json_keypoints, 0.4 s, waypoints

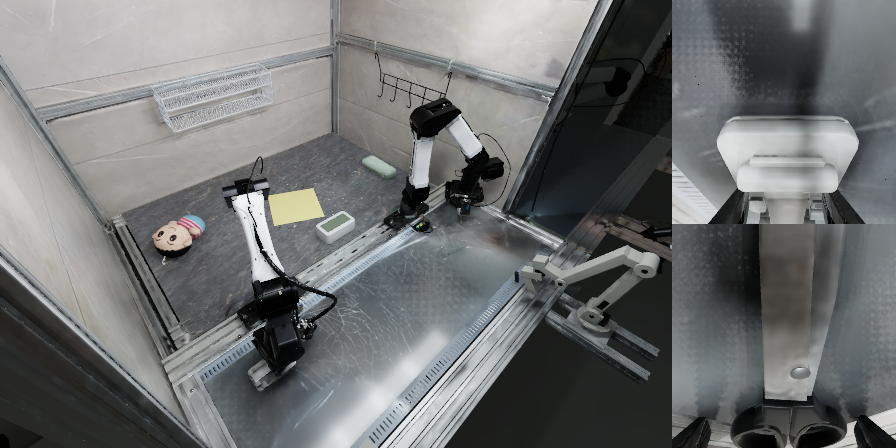R -87 -533 14, 18 -23 -96, 79 61 0, 91. L -164 407 27, 2 25 -97, -100 0 -2, 46. Camera -530 511 807, 56 -48 -67, -65 -76 0
{"right": {"points": [-108.0, -505.2, 128.6, -130.8, -566.5, 13.7, -42.5, -498.9, 13.9]}, "left": {"points": [-166.2, 376.7, 142.8, -197.5, 407.2, 26.2, -131.2, 406.9, 27.2]}}

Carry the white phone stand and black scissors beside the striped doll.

{"right": {"points": [-107.2, -505.5, 125.0, -129.5, -565.3, 9.1, -41.3, -497.5, 10.6]}, "left": {"points": [-167.0, 377.2, 138.7, -177.4, 407.2, 22.5, -155.3, 407.2, 22.6]}}
